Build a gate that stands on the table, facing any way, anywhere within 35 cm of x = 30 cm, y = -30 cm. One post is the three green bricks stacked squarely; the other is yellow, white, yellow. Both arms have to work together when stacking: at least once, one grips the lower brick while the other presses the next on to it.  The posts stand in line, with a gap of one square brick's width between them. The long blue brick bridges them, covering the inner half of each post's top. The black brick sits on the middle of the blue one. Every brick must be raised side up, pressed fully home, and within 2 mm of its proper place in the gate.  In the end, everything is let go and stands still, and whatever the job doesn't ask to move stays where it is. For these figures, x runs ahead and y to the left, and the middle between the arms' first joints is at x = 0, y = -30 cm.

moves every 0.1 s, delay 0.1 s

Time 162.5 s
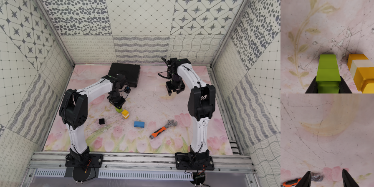C555 R549699390501600496598500520052 L459710373500600498575499434031

L498501499
L498501499
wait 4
L500500500
L500501500
L499502500
L499502500
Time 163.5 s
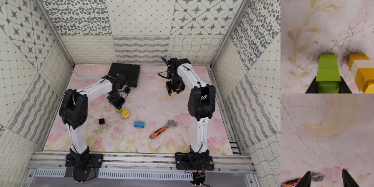C555 R549699390501600496598500520052 L458711373499600498575499434031

L500502500
hold
L501502501
L501502501
L500502501
L501502501
L501502501
L501502501
L500502501
L501502501
L501502501
L501502501
L500501501
L500500501
L500500501501500500522
L501500501501500500522
L501500501501500500520
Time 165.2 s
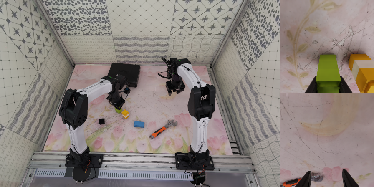C555 R549699390501600496598500520052 L458712373500600498575499434051

L500498501
L500497500
L500497499
L500494500
L500491501
L500487502
L501484502
L501480503
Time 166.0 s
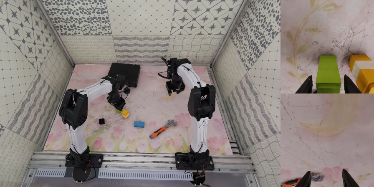C555 R549699390501600496598500520052 L459711373500600498575499434051

L500478502
L500474500500499500500
L500471499500498500500
L511472490500493500537
L522474481500487500537
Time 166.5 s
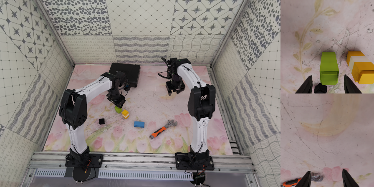C555 R549699390501600496598500520052 L459705374500600498576499435068

L520479481500488500520
L525482479501485500500
L527483479502482499500
L528484479503481499500
L533486476503480499500
